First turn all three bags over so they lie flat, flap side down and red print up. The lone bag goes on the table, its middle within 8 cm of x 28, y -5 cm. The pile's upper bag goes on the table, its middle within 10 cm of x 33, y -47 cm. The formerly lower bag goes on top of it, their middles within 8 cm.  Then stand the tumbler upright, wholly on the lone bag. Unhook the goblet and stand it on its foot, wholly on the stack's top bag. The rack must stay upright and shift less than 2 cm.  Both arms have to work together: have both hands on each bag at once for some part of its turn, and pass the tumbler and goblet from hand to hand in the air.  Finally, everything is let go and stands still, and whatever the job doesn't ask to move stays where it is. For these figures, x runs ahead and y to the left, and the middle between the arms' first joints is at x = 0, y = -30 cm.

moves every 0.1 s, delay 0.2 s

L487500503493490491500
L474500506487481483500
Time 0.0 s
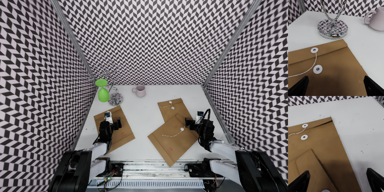C551 R590687341499549587600505498094 L436686342496543590599492509094

L464497508482472476489
L459498505479467473489
L462507496475466471479
L463514490473465470485
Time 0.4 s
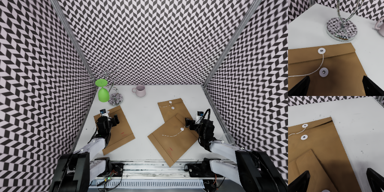C551 R590687341499549587600505498094 L427682347487553584593477530084

L467519486471464470492
L469518484472463471500
L472515483473462471500
L474514483474461472500
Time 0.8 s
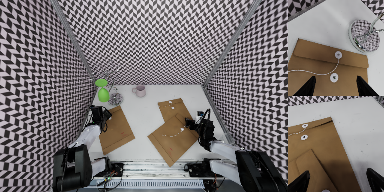C551 R590687341499549587600505498094 L415683348480575563568465564070

L477514484475460472500
L480514484475460473500
L483514486476459474500
L485513488476458475500
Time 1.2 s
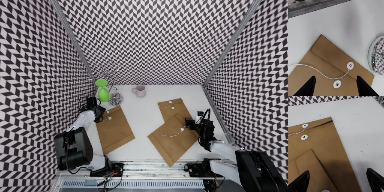C551 R590687341499549587600505498094 L404685350482592534524470592070

L488514491477458477500
L491514492477458479500
L493514493477459482500
L495513495477460484500
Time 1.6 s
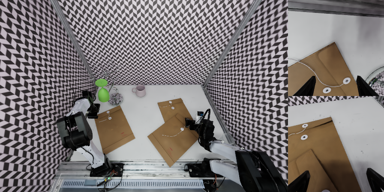C551 R590687341499549587600505498094 L398688354491598516487483598070

L500509489482471488500
L504506482486481491500
L508502476489490494500
L505500481491494496500
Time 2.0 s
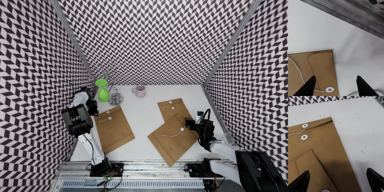C551 R590687341499549587600505498094 L396691357499600502458497591070

L503500485493496497500
L503500487494497497500
L502500489495497498500
L501500492496498498500
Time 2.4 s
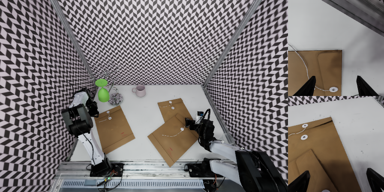C551 R590687341499549587600505498094 L397691354501600498454502589070

L501500496
hold
L501502499
L501502500
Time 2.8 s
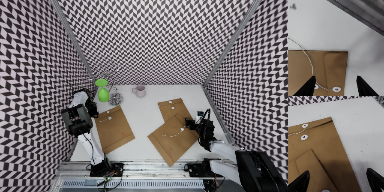C551 R590687341499549587600505498094 L397691352502600495453505588070

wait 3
L499510499
L499520498
L499524498
L498524499
L497517502
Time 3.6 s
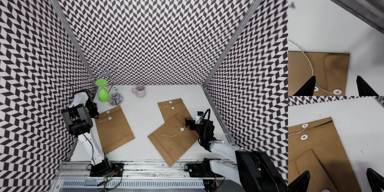C551 R590687341499549587600505498094 L397694351503600493453507588070

L497512503503501501500
L498509502
L498509501
L498508501
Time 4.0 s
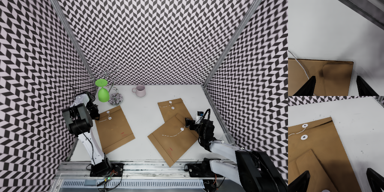C551 R590687341499549587600505498094 L397698351503600494452507588070

L499508500
L499507500
L499506499
L499506499
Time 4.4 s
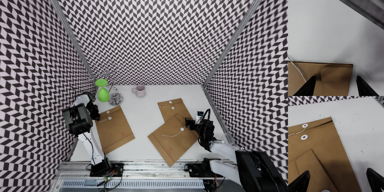C551 R590687341499549587600505498094 L397699352503600495452506588070

L499506499
L499506499
L500506499
L500506499
L499506499
L499506499
L499506499
L500506499
L499506499
L500506499
L499506499500501501486
L499507499500501501486
L501506497499501500477
L502506494498501499484
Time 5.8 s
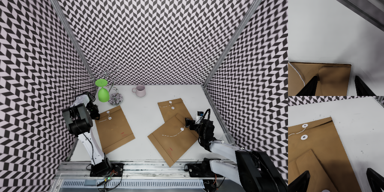C551 R590687341499549587600505498094 L396700353502600498452503588053

L502505494497501499491
L502505494497501499494
L502505494497500499494
L502505494497500499494
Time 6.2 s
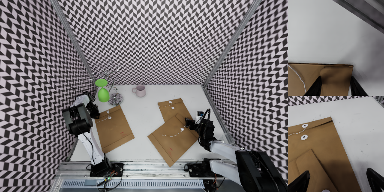C551 R589687341499549587600505498094 L396700353502600498452503588048

L502505494497500499504
L502505494
L502505494
L502505494
L502505494
L502505494
L502505494
L502505494
L502505494
R477492494502490508500 L502495494
R453485488504480516500 L503486495
R433478482505471523464 L504474493499501500500
R422475479505466526464 L506462492501501501500
R419476477501463527472 L509445491509502505500
R419476475499462527491 L513430490517503509500
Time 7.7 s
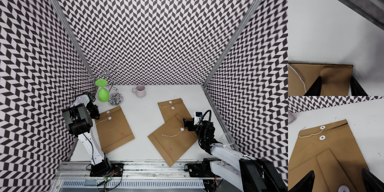C551 R575682338474542587596520519059 L397699351503600494453507588048

R419472475499461527495 L525420491522506511500
R419466476499461527500 L532419499526508513500
R419461478499460525500 L545426507526512513500
R420454479500460525500 L552433508526513511500
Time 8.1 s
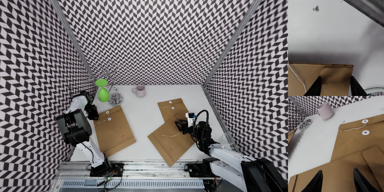C551 R549679329432535564572547552050 L406679344496599511459489590048

R425454480500461523500 L556437510526514510500
R430457478499462520500 L556437511527514508500
R438461478498464517500 L557437513528515507500
R443463478498466515500 L558436515529515506500
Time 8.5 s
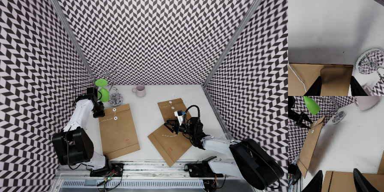C551 R528671325410522536542560568050 L423666343493596528476471593048

R463473483499476511500 L560437515530516504500
R480482487500485507500 L561437516531517502500
R493488491500493504500 L562436516533518499500
R496491495501495503500 L563434517534519497500
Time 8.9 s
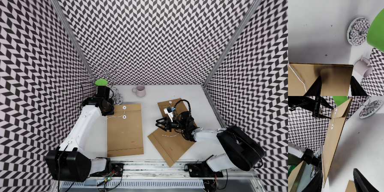C551 R515664321401512512517566573050 L444653345498587549498451587048

R496492496502496503500 L543445516528513497500
R496492497502497503500 L522456514522506497500
R497493498502498502500 L505465512516501498500
R497496499 L501469509513499498500
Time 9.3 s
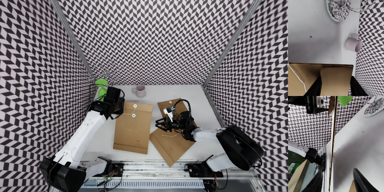C551 R514663320401510509513566574050 L460644348509577564512436576048

R499498500 L502468508513500498500
L502468508513499497500
L501471507512500497500
L501477505509500498500
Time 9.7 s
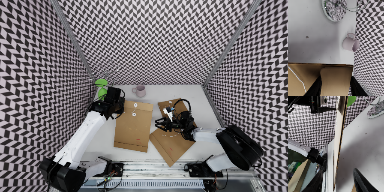C551 R514662320401509508512566575050 L459642349509574566512433573048

L502485504505500499500
L502492503
L501497501
L502502500
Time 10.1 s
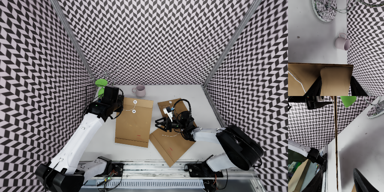C551 R514662320401509508512566575050 L459636350509568572510427568048

L502504500
L501504500
L501504500
L500504500
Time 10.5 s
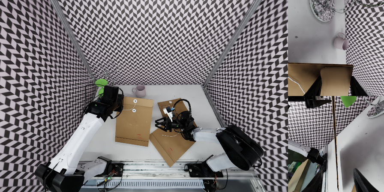C551 R514662320401509508512566575050 L460636350510568573510427567048

L500503500
L500502499
hold
hold
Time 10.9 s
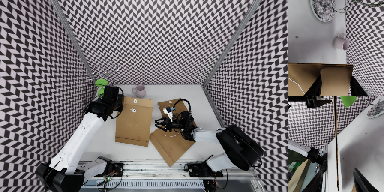C551 R514662320401509508512566575050 L460636350510568572510427568048

hold
R488501501
R477502501
R464502503499500500482
R459502506500502500482
R472500508500503501474
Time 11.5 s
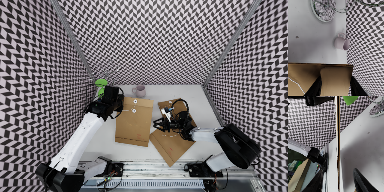C551 R508663318401510504510566574042 L460636350509569572510427568048

R487498508501504501483
R498497508501504501475
R500496506501503501483
R499496505501502502496
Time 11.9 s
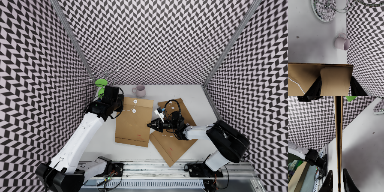C551 R501664319401511505511567574005 L459637350509569572510428568048

R499495504
R502487506509502501500 L502486495508500498500
R504478508516502500500 L503473490515500497500
R507471509523501498499 L504461485522500496500
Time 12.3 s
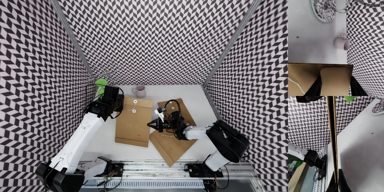C551 R501664319401511506511566574002 L459636350509569572510427568048

R508467508526501497499 L506455483525500495500
R507475507519501498499 L506470491518500496522
R506485506511501499499 L506487498510501497522
R504495504505501499499 L496494494503500499514
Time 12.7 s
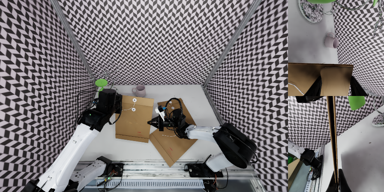C551 R502655321401510508512548587002 L461622344512549586508413548061

R504499501503501498499 L486493484
R511494501504501498499 L474491482502503512500
R519489502506501498499 L464490485503506523500
R526484503507501498499 L461493492502512533500
